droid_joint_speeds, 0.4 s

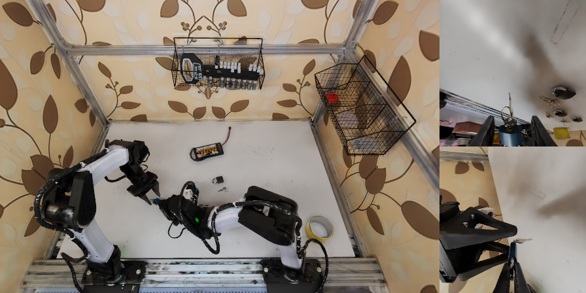R joints 69 111 52 34 13 97, 212 159 104, 52 76 -40, -25 -31 -92, 3. L joints -11 99 69 -73 22 -61, 241 197 92, -27 -32 -91, 79 -61 -2, 36. Camera -156 -61 892, 63 0 -78, -1 -100 -1

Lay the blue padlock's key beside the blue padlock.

[0.00, 0.00, 0.01, 0.00, 0.00, 0.00, 1.00, 0.09, 0.13, 0.07, 0.01, -0.11, 0.10, 0.60]
